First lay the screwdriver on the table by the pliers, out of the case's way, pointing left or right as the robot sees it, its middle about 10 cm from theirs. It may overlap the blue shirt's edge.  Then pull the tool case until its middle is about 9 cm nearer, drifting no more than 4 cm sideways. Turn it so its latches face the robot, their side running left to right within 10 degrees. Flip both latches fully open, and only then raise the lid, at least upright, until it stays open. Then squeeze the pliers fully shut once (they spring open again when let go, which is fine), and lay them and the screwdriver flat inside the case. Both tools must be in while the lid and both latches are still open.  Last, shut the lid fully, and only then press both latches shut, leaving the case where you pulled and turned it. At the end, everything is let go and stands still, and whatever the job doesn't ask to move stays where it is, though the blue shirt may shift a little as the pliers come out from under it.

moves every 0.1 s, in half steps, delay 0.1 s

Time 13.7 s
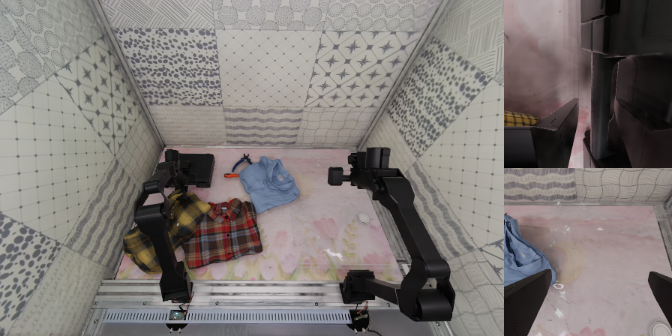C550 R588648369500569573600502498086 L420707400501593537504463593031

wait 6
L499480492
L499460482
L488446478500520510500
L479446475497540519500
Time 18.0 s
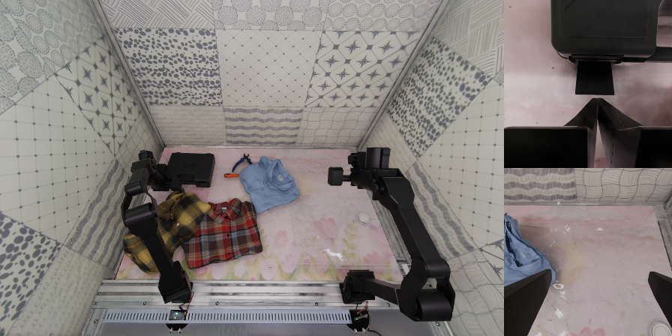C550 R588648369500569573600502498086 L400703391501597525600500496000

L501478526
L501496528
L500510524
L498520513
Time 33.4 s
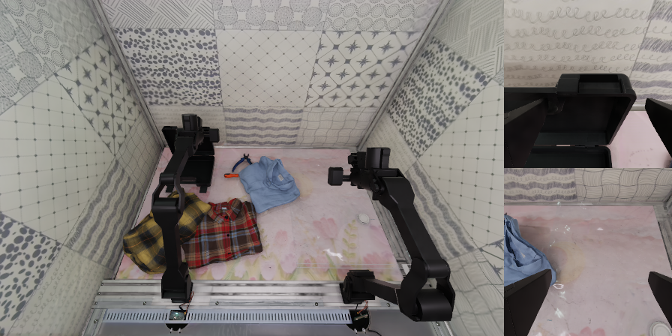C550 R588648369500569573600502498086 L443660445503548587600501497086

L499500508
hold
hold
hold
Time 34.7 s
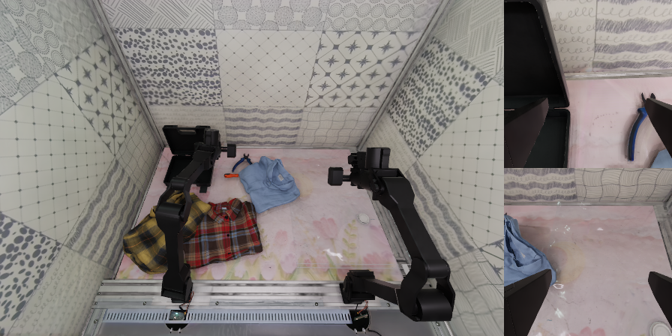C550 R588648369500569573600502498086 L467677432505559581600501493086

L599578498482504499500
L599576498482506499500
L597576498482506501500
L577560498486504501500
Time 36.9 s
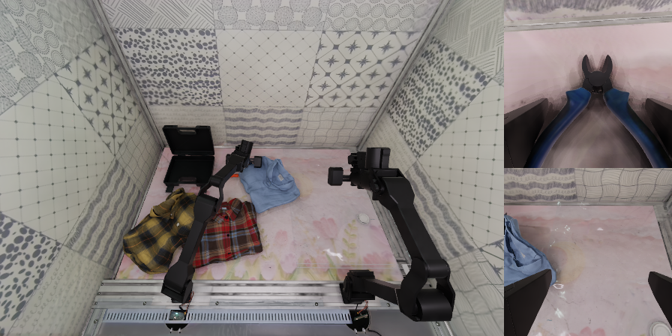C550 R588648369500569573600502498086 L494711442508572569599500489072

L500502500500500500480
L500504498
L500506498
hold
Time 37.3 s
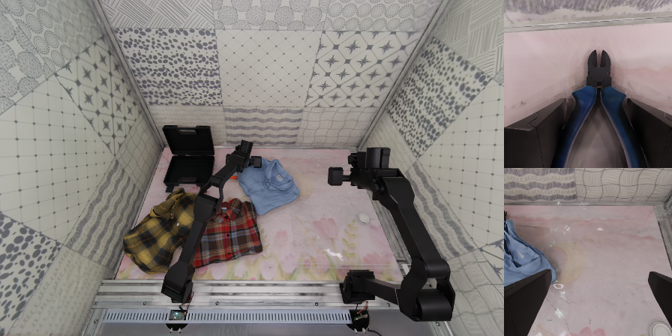C550 R588648369500569573600502498086 L494711442508572569599500489053

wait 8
L496502501
L491500504
L483502505
L477500508
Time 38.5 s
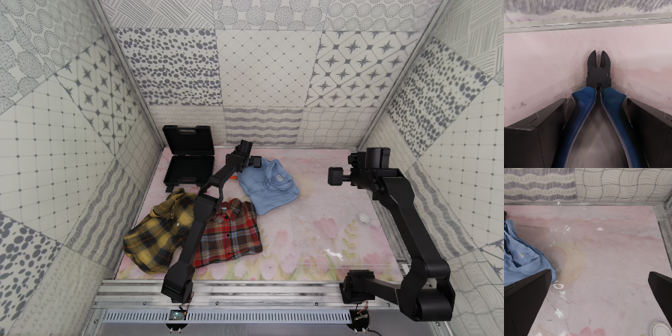C550 R588648369500569573600502498086 L493711443508571569599500488052

L481500508500500502493
L485500505500500502493
L492502501500500500460
L498502500500500500460
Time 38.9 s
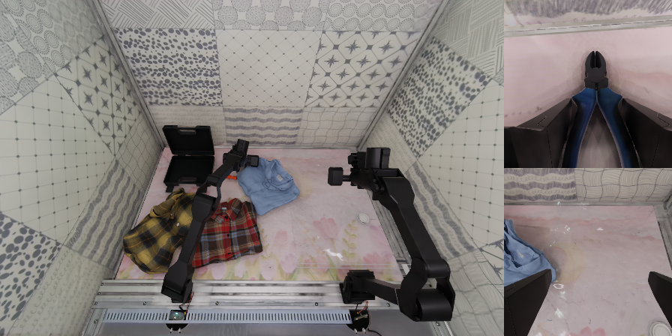C550 R588648369500569573600502498086 L490711444508571570599500489039

L500502500498500500461
L500500500498500500463
L498502500500500500463
L498502500500500500463
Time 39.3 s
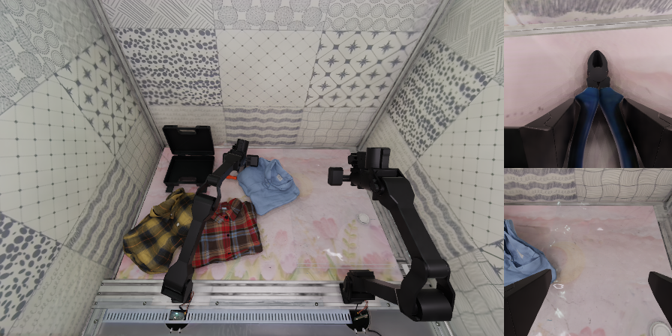C550 R588648369500569573600502498086 L489711444508572569599500489038

hold
hold
hold
hold
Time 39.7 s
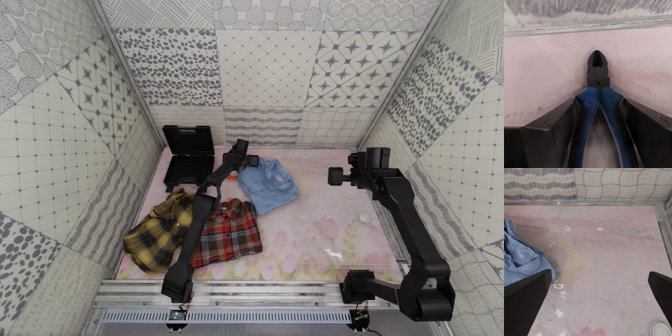C550 R588648369500569573600502498086 L490711444508572569599500489038

L499488496
L497476494
L488448480
L480418471
L456416457500492498490
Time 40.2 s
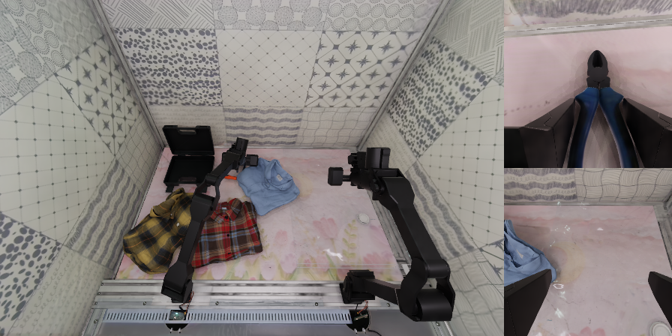C550 R588648369500569573600502498086 L488703440508573568599500488038

L433428447497484496490
L409460446493472495490
L391480449490460492490
L385492458490454492490
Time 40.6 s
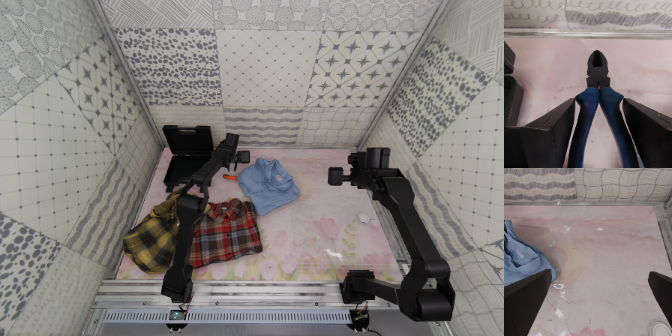C550 R588648369500569573600502498086 L471693430498576565600497506038

L382496465491452494490
L380498479495450495490
L378502490497450494490
L377508504501452496490
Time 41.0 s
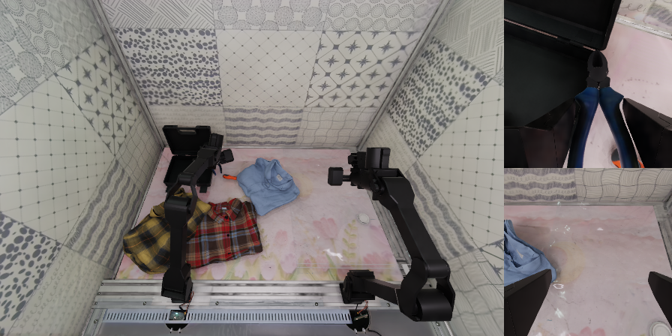C550 R588648369500569573600502498086 L447694426480579558592495539038

L377508514504452497490
L405508515504462499490
L433504512502472500490
L469496508502488500490
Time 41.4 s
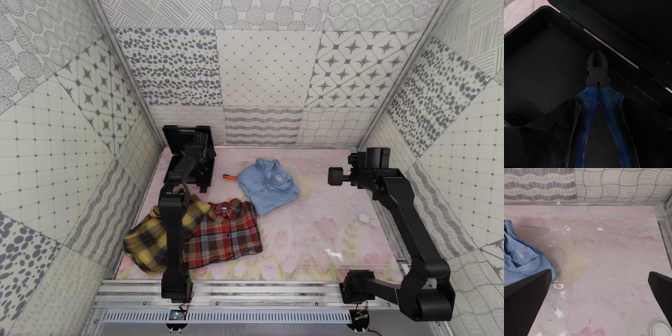C550 R588648369500569573600502498086 L428697428466579551578494562038

L491494504
L500494502
L500494502
L500494502
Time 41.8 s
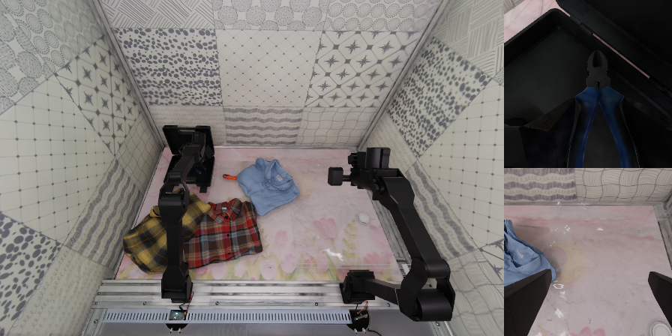C550 R588648369500569573600502498086 L427697428465579550577494563038

L500494500
L500494500
hold
hold
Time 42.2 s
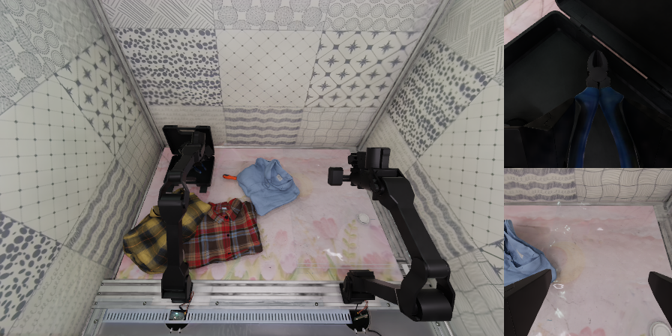C550 R588648369500569573600502498086 L426696428465579551577493563038

hold
L501510504
L499522506
L498542511
L499558514
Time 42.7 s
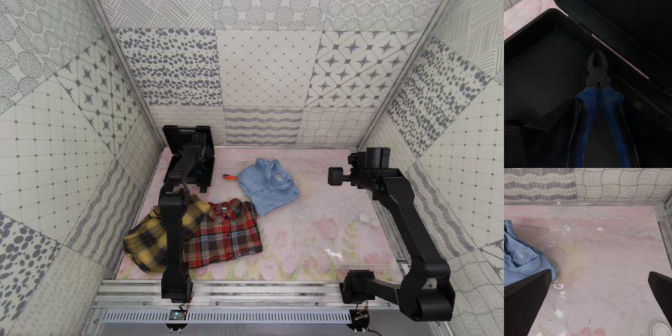C550 R588648369500569573600502498086 L426700429465579551577493563038

L500548510
L499534504
L498516500
L498512500
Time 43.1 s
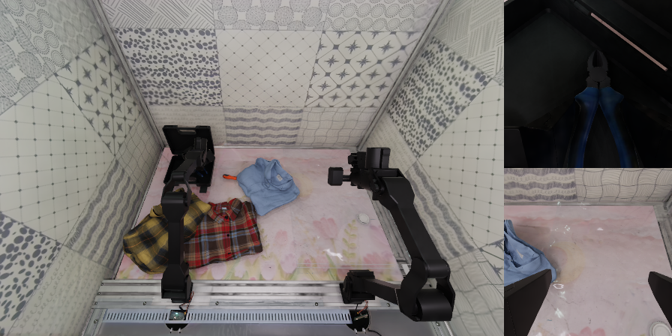C550 R588648369500569573600502498086 L426708431465579551577493563038

L500508500500500500523
L500502500500500500523
L500500500500500500522
hold
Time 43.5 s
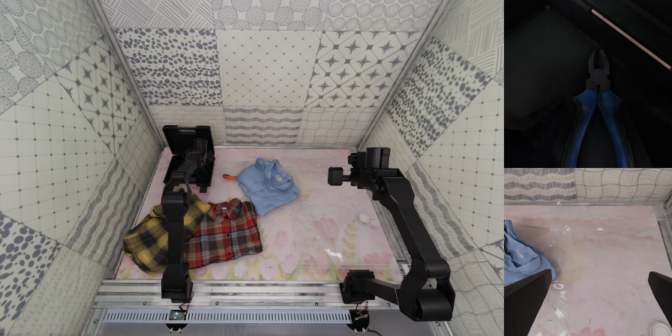C550 R588648369500569573600502498086 L426708431465578551577493563061

hold
hold
hold
hold
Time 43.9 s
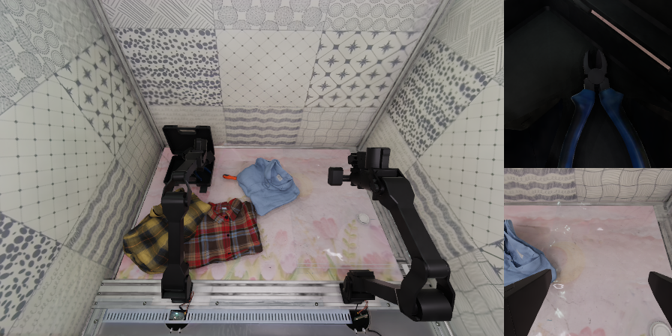C550 R588648369500569573600502498086 L426708431465578551577493563060

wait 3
L506476491
L513454481
L527430471491514506500
L540420464482530511500
L543442470472548515500
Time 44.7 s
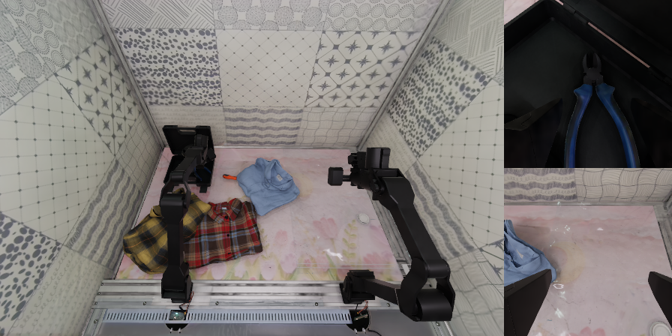C550 R588648369500569573600502498086 L431696426467580549583500556060

L545466478469558518500
L547486479465572519500
L551490478463580519500
L554492482467586518495
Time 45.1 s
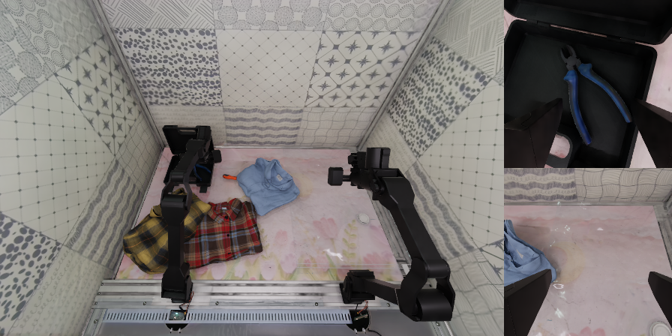C550 R588648369500569573600502498086 L440691421480588543598518510060

L556496482469588518495
L556502482472590515500
L551504480476592513500
L551508480483592509500
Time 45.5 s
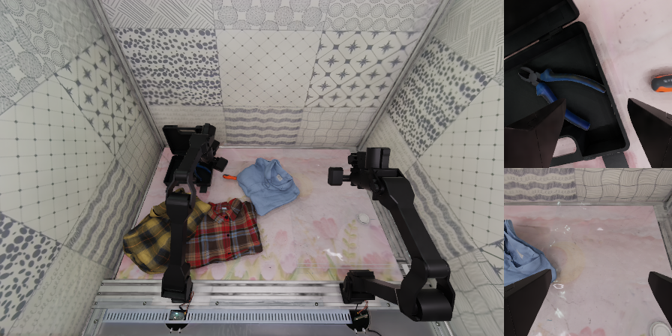C550 R588648369500569573600502498086 L451690417494594533582524447054

L552512482489592506500
L554516482492592503500
L554516482496594503500
L552520482500594502495
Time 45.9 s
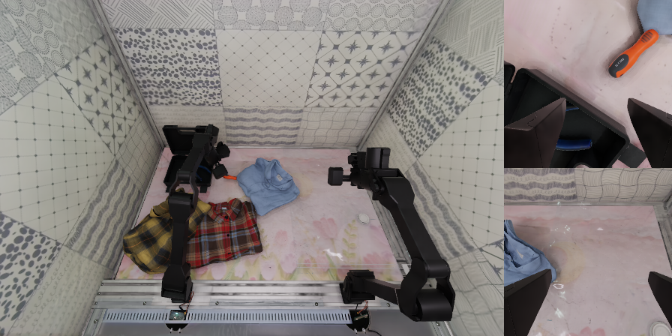C550 R588648369500569573600502498086 L461693414511596525533521408054

L552520482502596500495
L542518484504576497500
L530510488506556497500
L515506495504524499500
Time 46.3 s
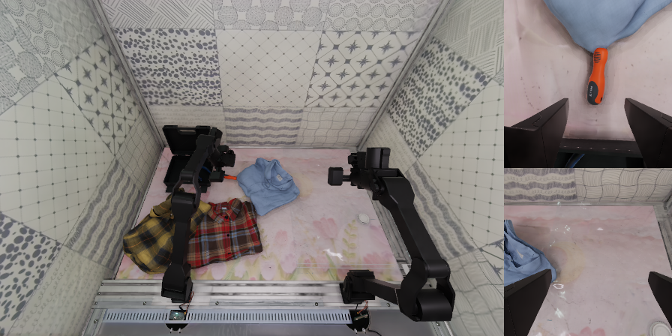C550 R588648369500569573600502498086 L470696411525595518481523404049

L504502499502506500500
hold
hold
hold
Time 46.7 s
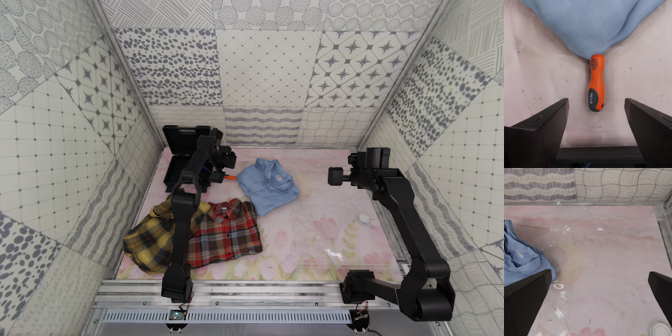C550 R588648369500569573600502498086 L470697411526595518478523405049

L504510501498502500500
L509522502
L516544507496504501491
L520564509494504501491
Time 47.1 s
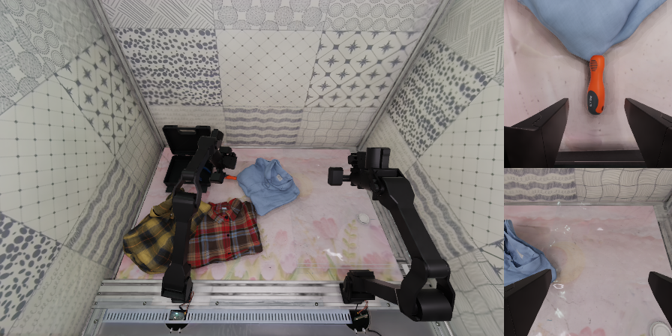C550 R588648369500569573600502498086 L471700411525595516477522405043

L520562509494504503494
L516552507
L509530506
L505518503
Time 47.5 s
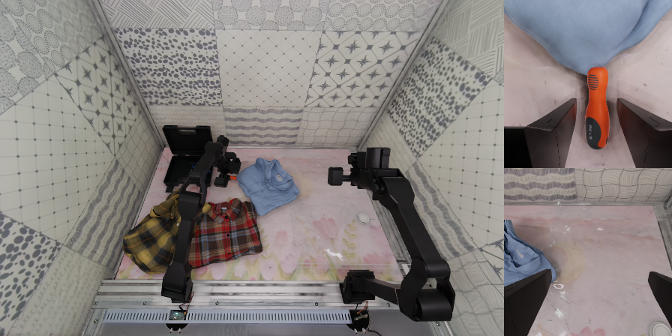C550 R588648369500569573600502498086 L475711412525596513474520405035

L502506500500500500464
L500502500500500500464
L500502500500500500478
L500500500500500500486
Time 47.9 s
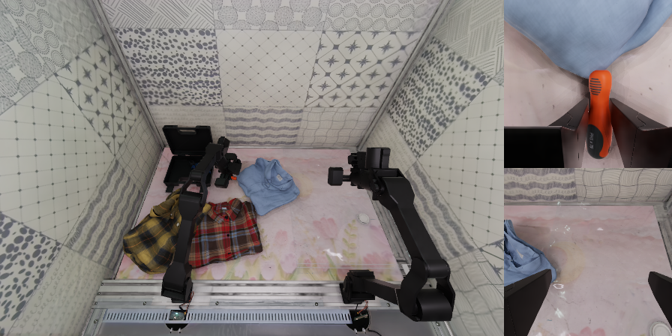C550 R588648369500569573600502498086 L475712412525596513474520405015

L498500500500500500486
L498502500500500500486
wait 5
L490500502
L480498504
L461496509
L450494513502500500490
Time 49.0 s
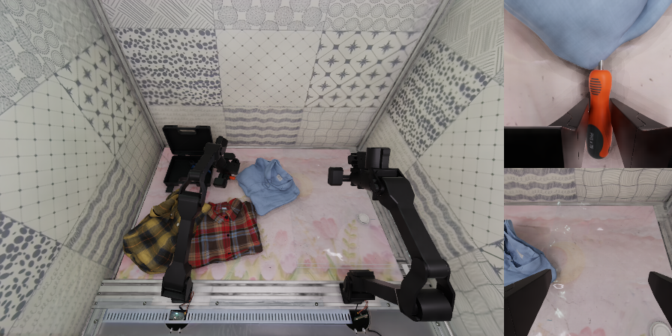C550 R588648369500569573600502498086 L470712414525596513475520405015

L456460514510500498490
L469424510514500497490
L466414504511486496490
L454422502505468495490
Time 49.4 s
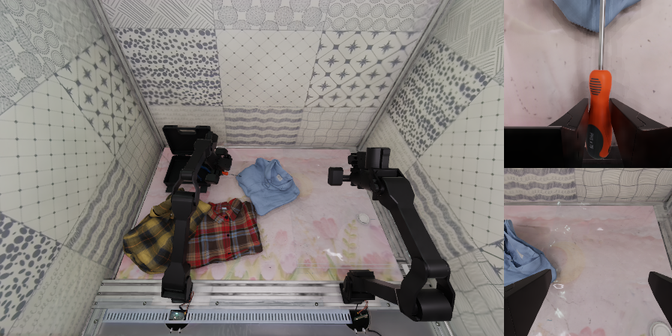C550 R588648369500569573600502498086 L463700415526594520477526406015

L423454500493440495490
L402476500487422494490
L394490499486416490490
L392494499486414490490
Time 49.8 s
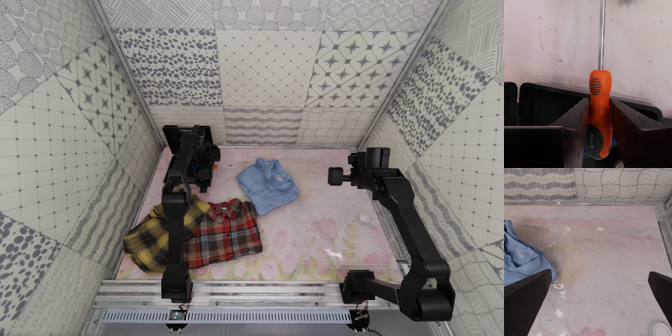C550 R588648369500569573600502498086 L445694416518595525525520405015

L394498501490414490490
L396500501492414489490
L394508501496412489490
L394510501498412488490
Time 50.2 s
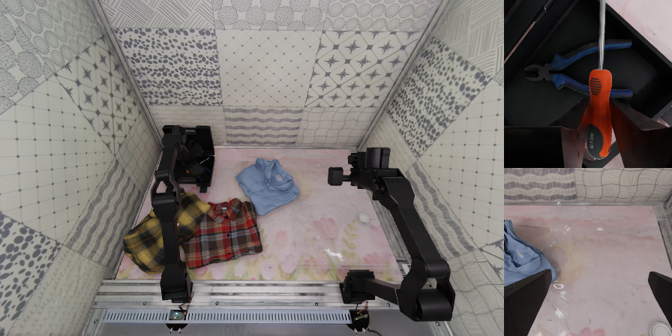C550 R588648369500569573600502498086 L425694416509596527576511436015

L394514501499414486490
L394514501501416486490
L419510503504434489490
L444508504505454493490
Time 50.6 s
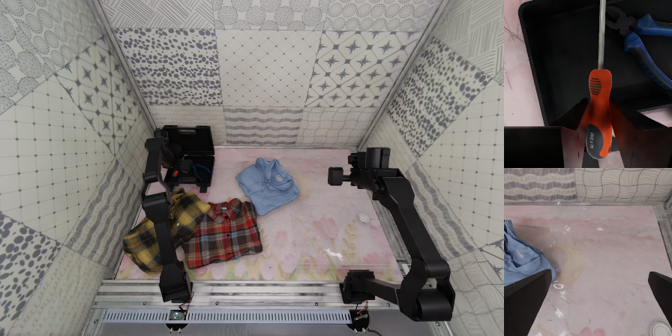C550 R588648369500569573600502498086 L404697416500595530599504488015

L476502502504480497490
L492502501502492498490
hold
hold
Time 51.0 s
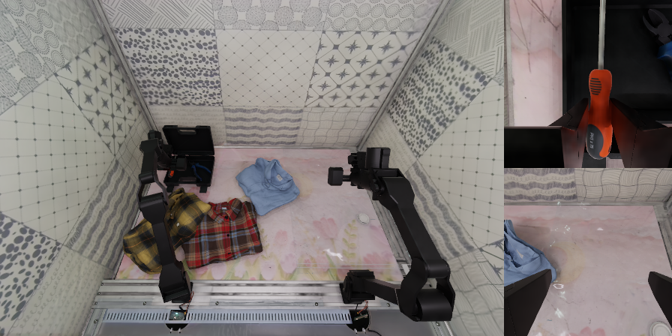C550 R588648369500569573600502498086 L401698416498595531600503497015

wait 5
L502510500498500498490
L502522500494500499490
L502542500491500498490
L502558500489500498490
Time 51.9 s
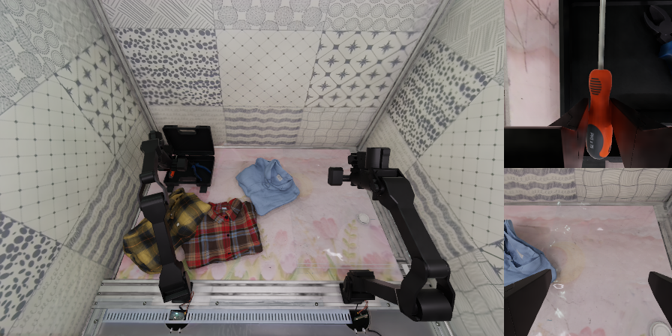C550 R588648369500569573600502498086 L402702416500596528600502496015

L502550500491500498490
L500532500
L500514500
L500510500
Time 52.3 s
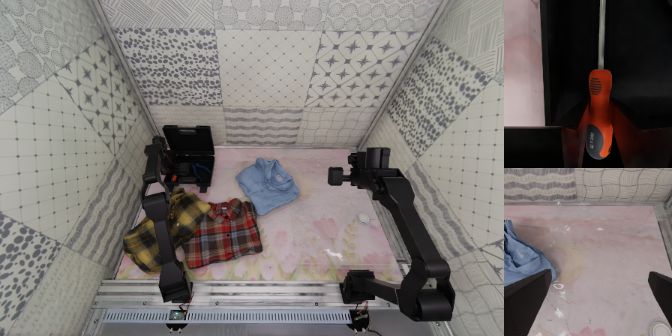C550 R588648369500569573600502498086 L402710416501597525600500496015

L498506500500500500515
L498502500500500500515
L498498500500500500514
hold
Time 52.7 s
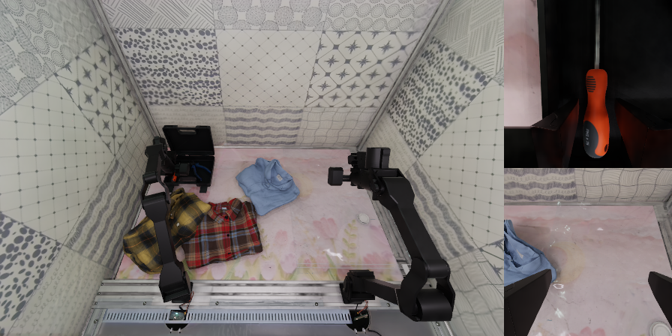C550 R588648369500569573600502498086 L402710416501597525600500496030

hold
hold
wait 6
L499478496
L500458488
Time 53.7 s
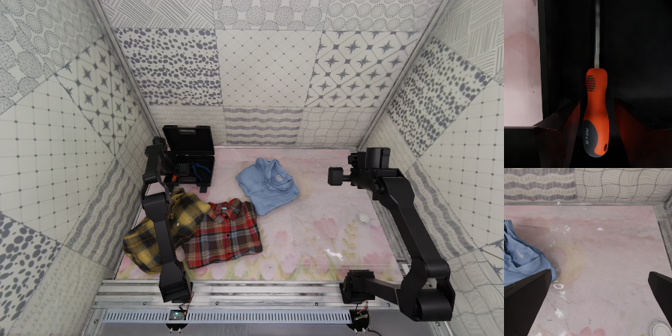C550 R588648369500569573600502498086 L402709416501597524600500496029

L505420485506490497500
L509396484513480494500
L518392497525458483500
L524400510536440475500
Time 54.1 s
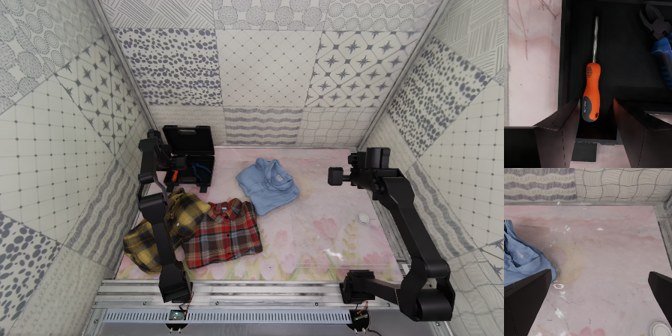C550 R588648369500569573600502498086 L403691414501595533599496509029

L532410519540432464500
L533410524541432460500
L534414532542436454500
L536422540542438450500
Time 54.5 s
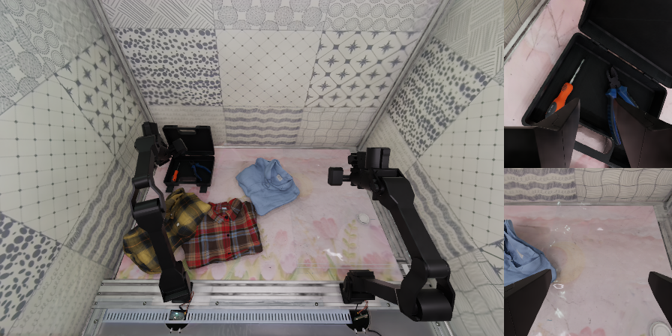C550 R588648369500569573600502498086 L409673419501581559579463549029

L540430554543444443500
L540436562541446438500
L541442570541452434500
L542444572541456434500
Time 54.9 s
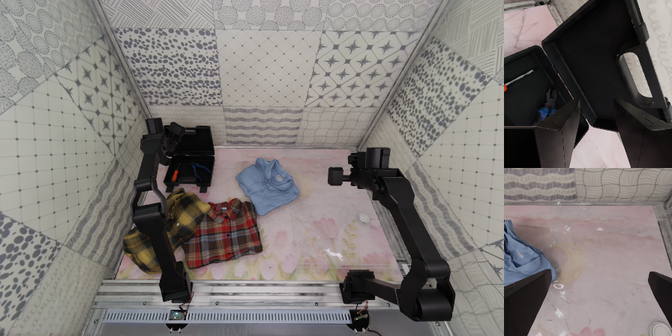C550 R588648369500569573600502498086 L417660431503560580534424555029

L535458557531468448500
L524472540523480461500
L510486519511492482500
L501496506503496493500
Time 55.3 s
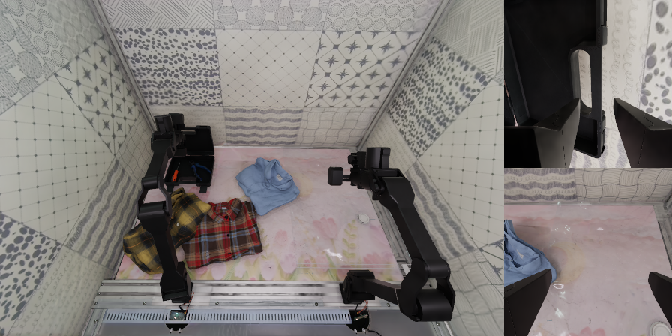C550 R588648369500569573600502498086 L422653441503544590501410544029

hold
hold
hold
hold
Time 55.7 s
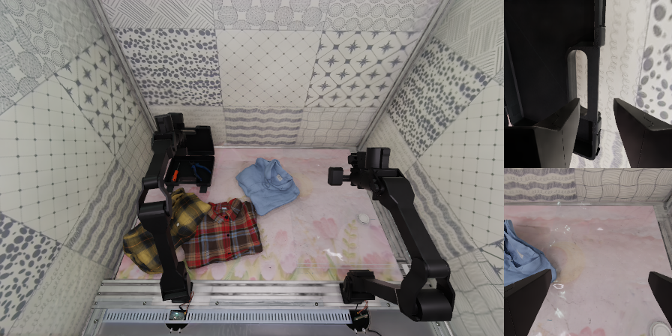C550 R588648369500569573600502498086 L422654440503544590502410544029

L502512522
L502520544
L501524549
L502520544
L500514535
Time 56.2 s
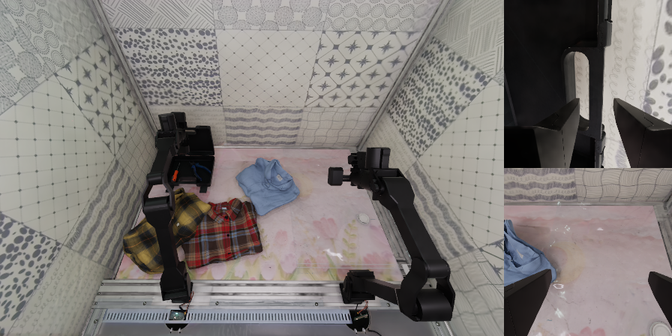C550 R588648369500569573600502498086 L423658449503544590502410544029

L501510528
L498506513500500498495
L500504502498500498495
L499506482492500499495
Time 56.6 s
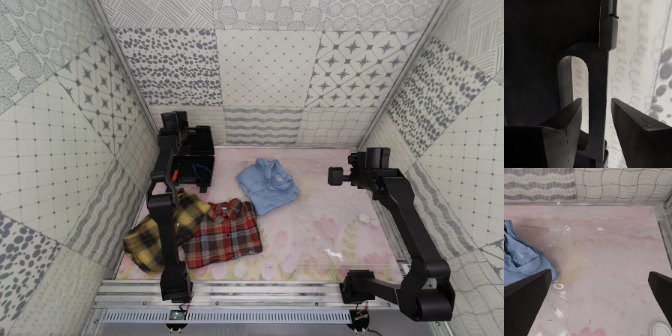C550 R588648369500569573600502498086 L423660452503545589502411545023

L501502469488500500495
L499508449480500502495
L498512435474500501500
L497518425472500501500
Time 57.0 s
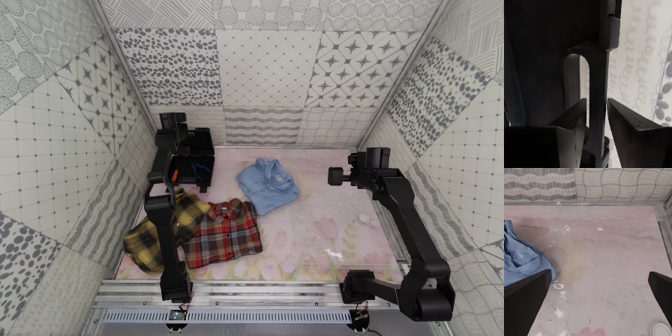C550 R588648369500569573600502498086 L423660443503555583502417555017

L496526423470500501500
L498536421472500501500
L497542417476500500500
L498552421478500500500
